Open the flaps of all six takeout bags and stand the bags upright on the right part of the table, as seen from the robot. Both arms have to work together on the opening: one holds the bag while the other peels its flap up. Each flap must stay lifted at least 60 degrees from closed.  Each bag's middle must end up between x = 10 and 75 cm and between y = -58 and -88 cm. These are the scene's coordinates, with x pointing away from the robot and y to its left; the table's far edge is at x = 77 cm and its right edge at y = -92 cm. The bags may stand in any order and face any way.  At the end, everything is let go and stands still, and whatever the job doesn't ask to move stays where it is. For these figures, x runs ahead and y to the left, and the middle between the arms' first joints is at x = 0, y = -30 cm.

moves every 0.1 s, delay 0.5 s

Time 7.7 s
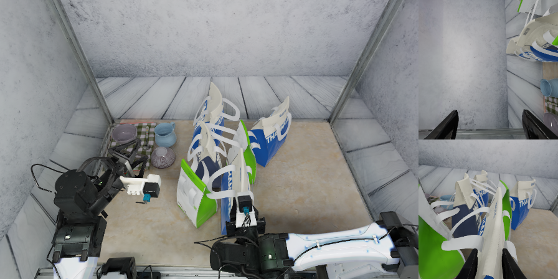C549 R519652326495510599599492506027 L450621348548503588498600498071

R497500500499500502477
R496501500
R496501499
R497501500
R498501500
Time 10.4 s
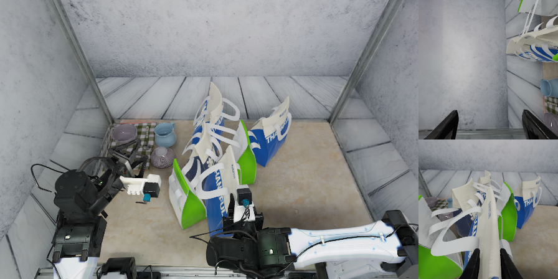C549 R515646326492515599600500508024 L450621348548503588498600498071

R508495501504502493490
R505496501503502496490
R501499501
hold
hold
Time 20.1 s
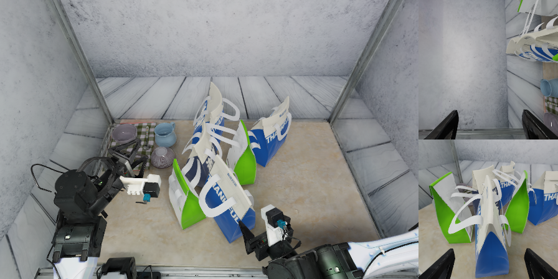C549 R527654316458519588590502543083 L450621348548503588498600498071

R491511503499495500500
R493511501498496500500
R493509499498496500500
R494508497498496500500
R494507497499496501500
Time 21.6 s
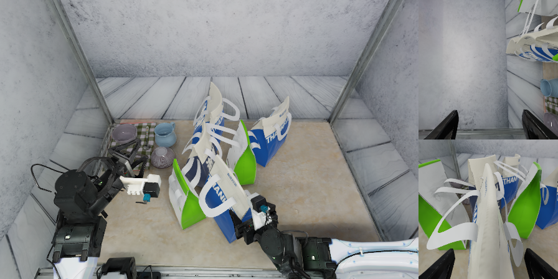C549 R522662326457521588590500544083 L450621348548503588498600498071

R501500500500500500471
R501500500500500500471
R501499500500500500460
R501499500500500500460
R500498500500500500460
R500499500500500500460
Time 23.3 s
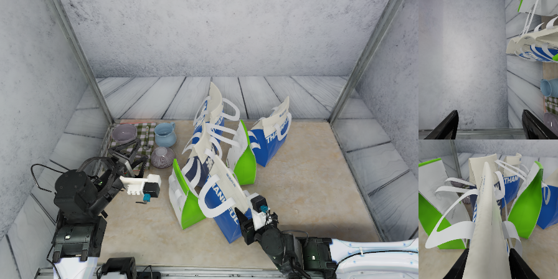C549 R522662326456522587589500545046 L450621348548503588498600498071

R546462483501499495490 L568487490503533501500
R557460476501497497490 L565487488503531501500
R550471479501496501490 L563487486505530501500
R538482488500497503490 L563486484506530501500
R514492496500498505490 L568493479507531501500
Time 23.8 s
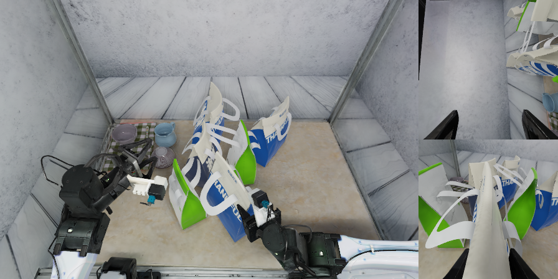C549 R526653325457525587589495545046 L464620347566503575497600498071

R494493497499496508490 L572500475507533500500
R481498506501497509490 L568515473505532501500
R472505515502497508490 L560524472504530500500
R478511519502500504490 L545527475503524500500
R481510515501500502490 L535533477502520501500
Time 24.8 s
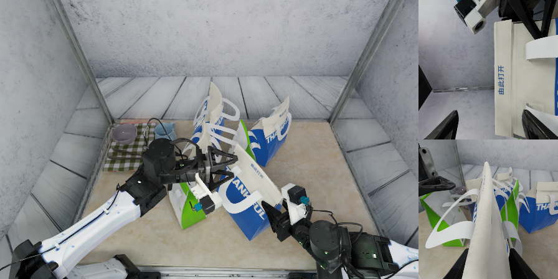C549 R538645324451520585587502550046 L516629335599508508492600501071

R497499500 L502509493500503501500
R497499500 L502509494499503502500
R497500500 L502510494499503502500
R497499500 L502509495499502502500
R498499500 L501509497
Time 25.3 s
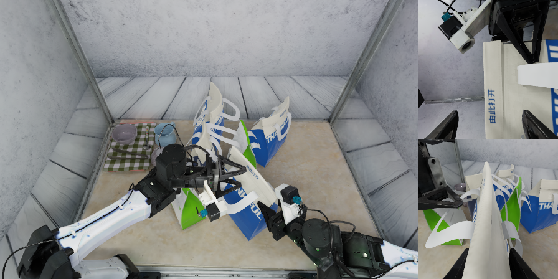C549 R537647324451521584586500550046 L519635333600510502490600500071

R498499500 L501506498
L500504500
L500502500
hold
hold
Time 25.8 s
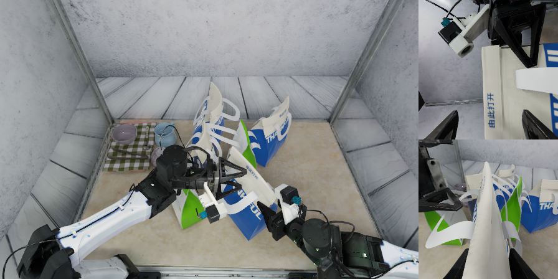C549 R537647324450521584586500551046 L519636332600510500490600501071

hold
hold
hold
L508497504500501500500
L515494507500502500500
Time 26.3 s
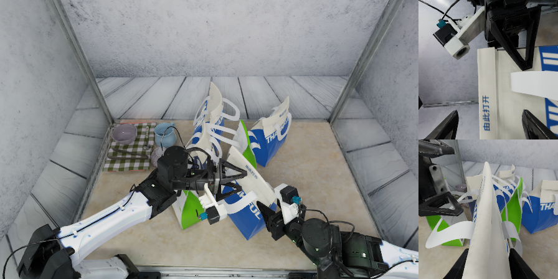C549 R536647324450520584586501551046 L519637332599511500489599500071

L521492511
L521484512502501498500
L515478509503500497500
L510474507503499496500
R498500498 L506470506503499496500
R498500498 L505468506503498497500
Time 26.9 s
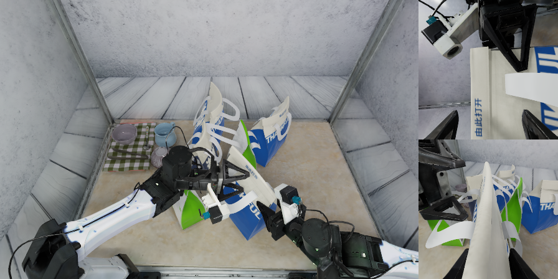C549 R536647324450520584586501551046 L523640333599514498486599497071

R498500498 L503464505502498498500
R498500498 L502463504
L500463504
L500460503
R501503499 L498453502503498497500
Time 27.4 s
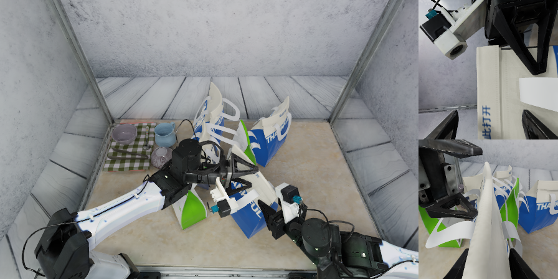C549 R537647325452520586587500549046 L527635335599512496488599499071

R502505499499500497490 L496446501505498495500
R502508499499500495490 L495440500507498493500
R502511500498500494490 L494435499509498491500
R501513499498499494490 L493432497510499490500
R499514498498498494490 L491432497511499489500
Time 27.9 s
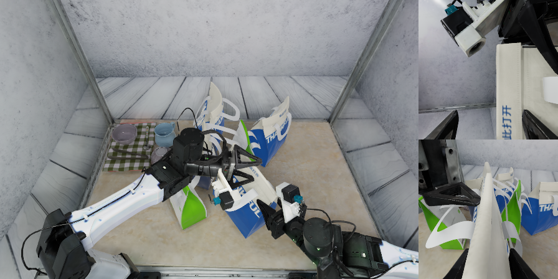C549 R536645325450517585587504550046 L528629335598517495483598494071

R498506499 L481445490508499492500
R499506500 L472450484508499492500
R500495502 L473463485506499494500
R501485504503502507490 L480474489504499496500
R501483504503503508490 L491484495503500497500
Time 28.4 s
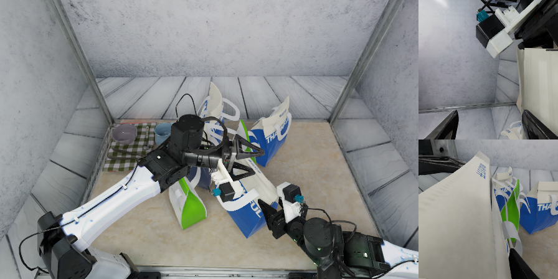C549 R537645325451518585587503549046 L527618334598518495482598493071

R500483504503503507490 L495491500
R500486503502503506490 L496491501
R502489503502503505490 L496491501
R502491503501502503490 L496491501
R502494502 L497491499
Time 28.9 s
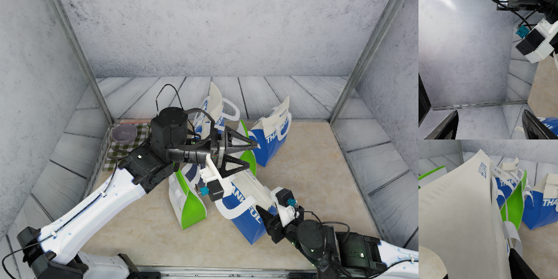C549 R536650324450525583585497553046 L521607330599512497488599499071

R501496501 L498492498
R501496500 L499494498
R501497500 L499496499
L499496499
L499497499
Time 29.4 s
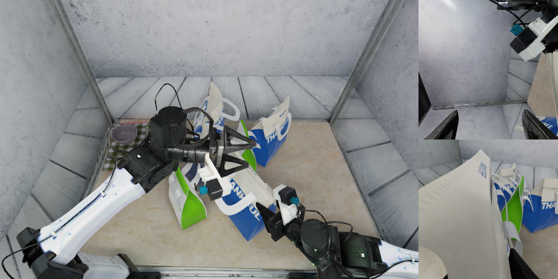C549 R536648324450521584586500551046 L520606331599512497488599499071

L499498499
hold
hold
hold
hold
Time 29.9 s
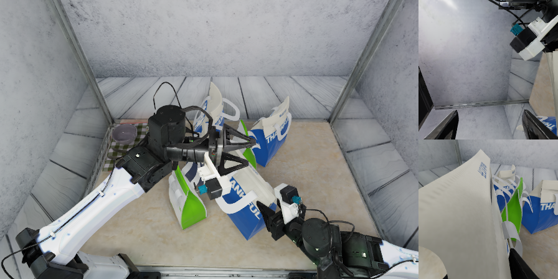C549 R536647324450521584586501551046 L520605331599511497489599500071

hold
hold
hold
hold
hold
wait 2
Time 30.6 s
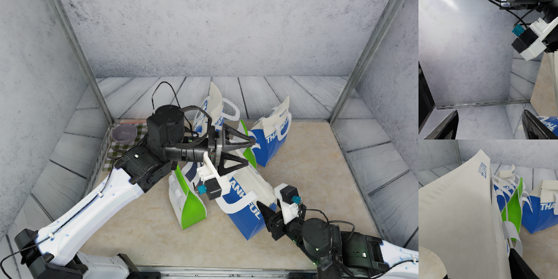C549 R536647324450521584586501551046 L520604331599510497490599500071

R516501504500508498490 L498502501494498501500
R532501507499516496490 L496502502490497501500
R551492510500523495490 L491503504482494500500
R562485512500528496490 L487505506476492500500
R565477514500529497490 L484509508471490500500
R565474517499528498490 L482510509467489500500
R559469523501526500490 L481511510465488499500
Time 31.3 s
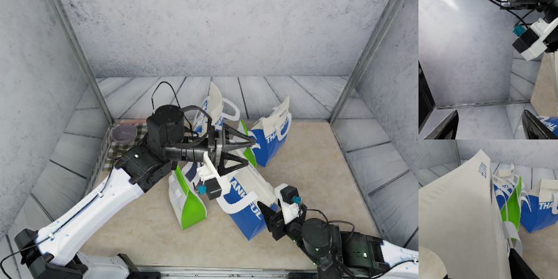C549 R539647325455522586588499547046 L520604330599510497490599499071

R550466527502522503490 L481512510465487498500
R540469530503517502490 L481513510464487497500
R530469532504511502490 L481513511464488497500
R525470541504508500490 L479513512460486495500
R525469550504507499490 L477514513456485493500
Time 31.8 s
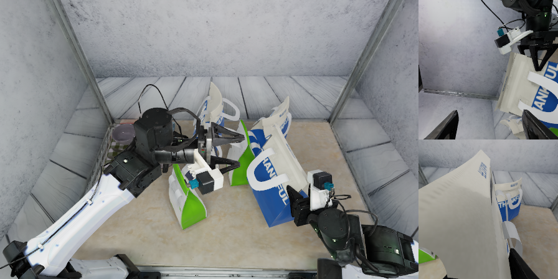C549 R562634331488521597599502511046 L513604331600509504493595470071

R526471562505505498490 L474516512452484490500
R526472569506502498490 L471516513450483488500
R525477574506496498490 L471516513451483486500
R525479575507493498490 L472516513453483485500
R525484574508488498490 L473516513455484484500
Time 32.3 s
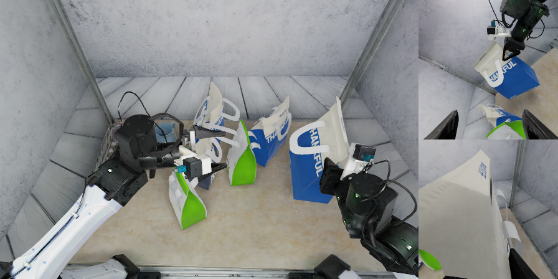C549 R585623343525518595596505474046 L504605332598507517506575434071

R524489572508485497490 L474516513457484483500
R525494570509483496490 L476516513460485483500
R525500570508481495490 L477517512462485483500
R526508568507479496490 L477516512463486482500
R527514566506479496490 L477516512464486481500
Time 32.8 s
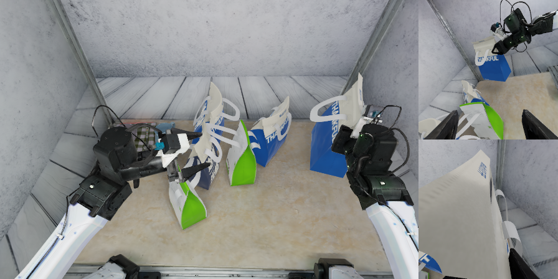C549 R603621371536522591593502463046 L493606335594504534531530410071

R527518563506479496490 L476516513463485478500
R527522562505478496490 L476517512462485475500
R527525560505479496490 L471518513458483469500
R528529558505481496490 L467517514456481465500
R521528547505485497490 L463516514455479459500
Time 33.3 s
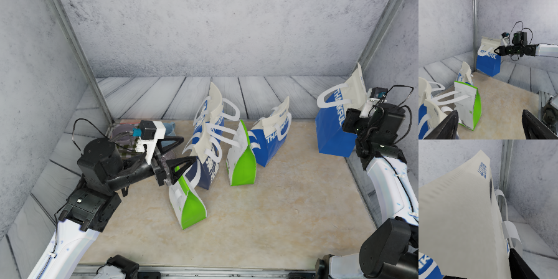C549 R621630397524523594597502475046 L483608338587502549548483414071

R515526538505488497490 L462516514456479456500
R506522525505491497490 L462518513460479455500
R502519518505493497490 L462518514464480456500
R498518512504494497490 L468517513471483463500
R497520509504495498490 L472512511478485469500
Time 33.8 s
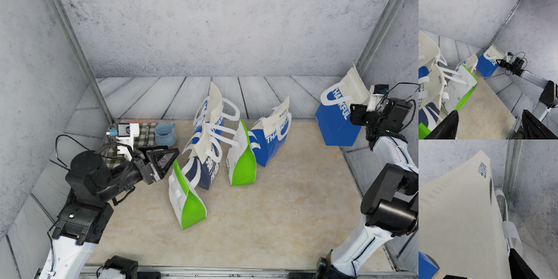C549 R639645420509523597600502491046 L471609341575499567548432445071

R496521506502496499490 L480510508485489477500
R495524504501496500490 L484510507488491482500
R494531501497496502490 L488509506492494488500
R493536500495496503490 L491507506495495493500
R493533500495496503490 L494507505497496496500
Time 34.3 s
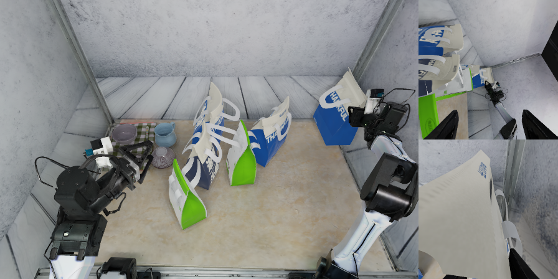C549 R642653426505521598600501495046 L456613346555497583515402487071

R494528500496496503490 L496505504498497498500
R494524500496496502490 L497505503
R494523500497496502490 L497504504
R494523500497496502490 L498504504
R493523500497496502490 L498504503
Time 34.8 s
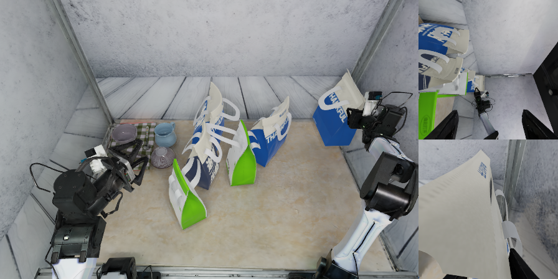C549 R642656427505521598600501495046 L452614347549498587501400497071

R494520500497497502490 L499503503
R496512501 L499502502
R498502501
R498501500
hold
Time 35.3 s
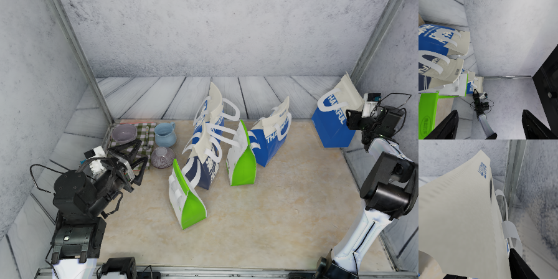C549 R642659426503523597600502497046 L451615348547498588500400498071

hold
hold
hold
R500501500499500500514
R500500499499500501512
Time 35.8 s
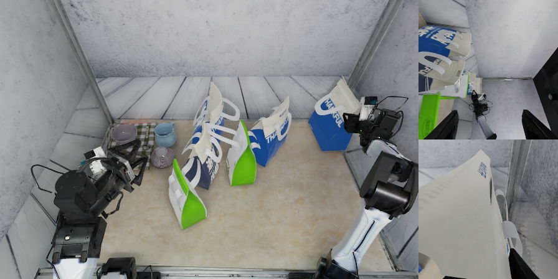C549 R641662426501524597600503498046 L451615348546498589500400498071

R500495500499500500533
R500489500500500500522
R500484498502500500512
R501478495505500499500
R500471487508499499500
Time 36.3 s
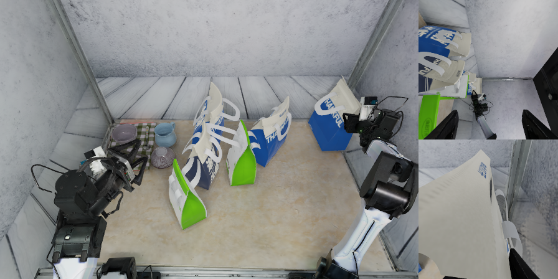C549 R641662426501524597600503499057 L451615348546498589500400498071

R499465478510499498500
R501459462511500498500
R502450453513502497500
R489452453511503497500
R476459459509504496500
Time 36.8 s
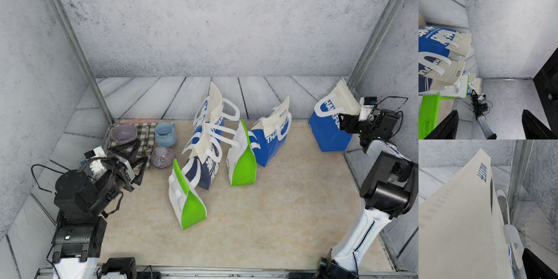C549 R640663426499524597600503500078 L451615348546498589500400498071

R456470464505503497500
R443479466502504498500
R437483467501504498500
R438483466501505498500
R442485466500507498500
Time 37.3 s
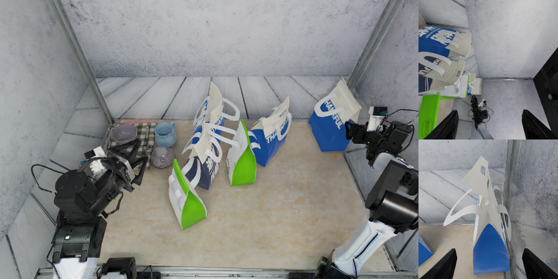C549 R639658408501519598600504498078 L451615348546498589500400498071

R444489465499508499500
R445493465498508499500
R447497464498509500500
R449499464498509500506
R451500463498509500506
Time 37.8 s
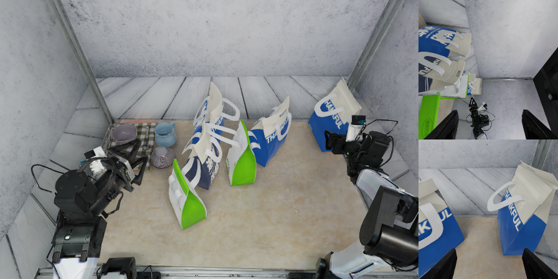C549 R610656395498521598600502502078 L451615348546498589500400498071

R452498463499508500505
R453497463501508500500
R453497464502507501500
R453497465503506502500
R453497472503506503505
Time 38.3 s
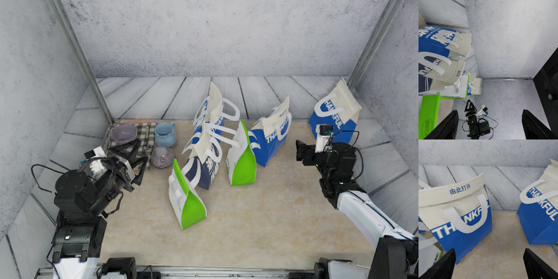C549 R579655382495523597600499505084 L451615348546498589500400498071

R452497479503506504505
R458499492502508503505
R463494503502508504500
R474484510504508505500
R481479510505507506500
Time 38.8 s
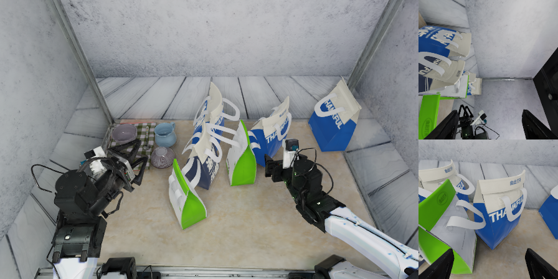C549 R550656367486522597599498514087 L451615348546498589500400498071

R492479507506506506500
R499480504505506505500
R503480503505506505500
R503480503505505505500
R503481503504505505500
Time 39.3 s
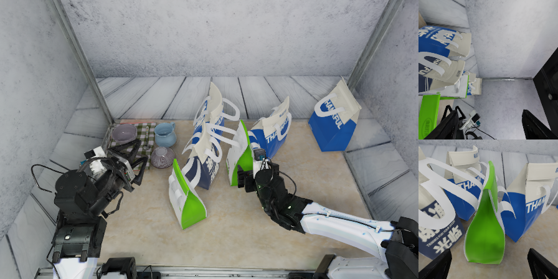C549 R531663365486527595599496516091 L451615348546498589500400498071

R502481502504504505500
R502483502504504504500
R502489500503502503500
R502494500
R502495500
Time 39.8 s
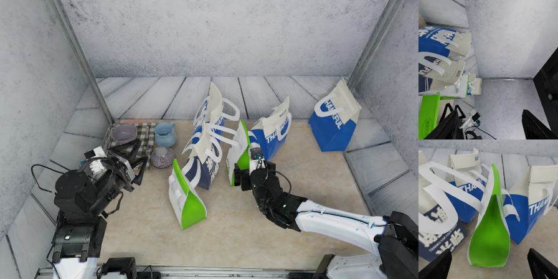C549 R531662366488526596599496514091 L451615348546498589500400498071

R501497499
R501498499
hold
hold
R500502500
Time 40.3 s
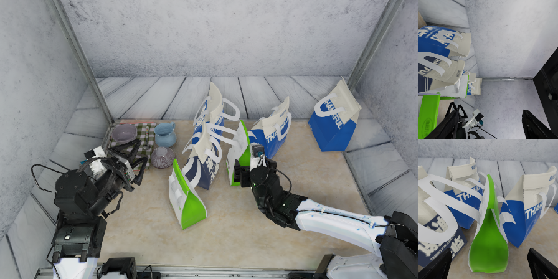C549 R531658367490522597599499511091 L451615348546498589500400498071

R500503500
R500502500
R500502500
R500502500
R500502500
R500502500
R500502500
R500502499
R499502499
R499502499
R496502506500498500500
R493502512502497502500
R491508523502496502500
R491515533501497500500
R492518535
R491513534501498499500
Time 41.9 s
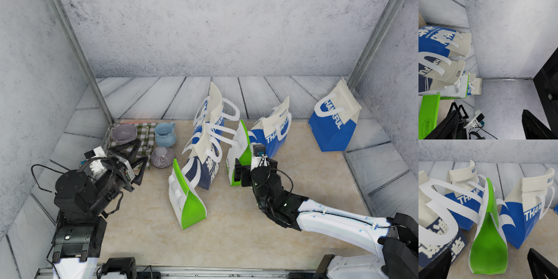C549 R531657366489521597599500511091 L451615348546498589500400498071

R491502527502499500500
R492496522
R494495515
R496497511501500500500
R496499508
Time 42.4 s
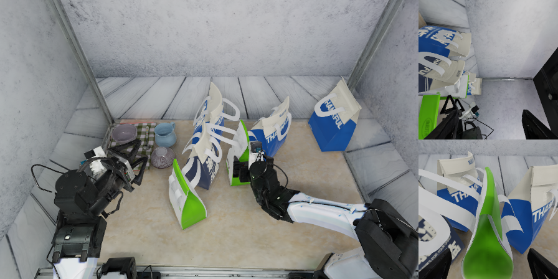C549 R530666377489524596599500512091 L451615348546498589500400498071

R496498507
R497500506
R497501505
R497501505
R497501505
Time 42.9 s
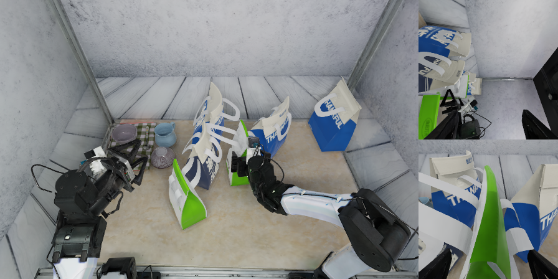C549 R529666381489522597599501511091 L451615348546498589500400498071

R498501504
R499501502
hold
hold
hold
